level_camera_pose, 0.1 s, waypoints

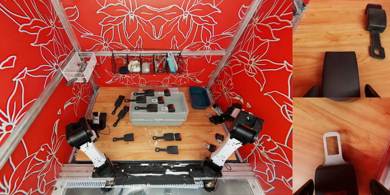R 568 864 495, -12 91 40, 93 -4 37, 73. L -374 863 493, 7 43 90, 100 -1 -7, 65. Camera 887, 0 76 65, 100 0 0
R642716374488591540593496537073 L407716373507543590600499493065

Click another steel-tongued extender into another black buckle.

R641717374488591540593496537032 L406717374505544590600499496023
